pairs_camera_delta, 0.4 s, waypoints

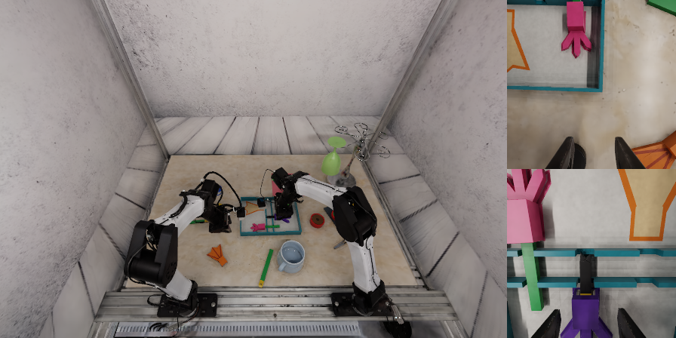R 112 200 961, -22 65 73, -3 -75 66, 51. L -103 237 875, 43 57 70, 7 75 -66, 33. Camera 886, 0 -67 -74

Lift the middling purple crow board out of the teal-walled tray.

R: position x=+0 y=+13 z=+10 rotation rx=-0.2 ry=+0.0 rz=+0.0 grip=+1 | L: position x=+0 y=+0 z=+0 grip=+1
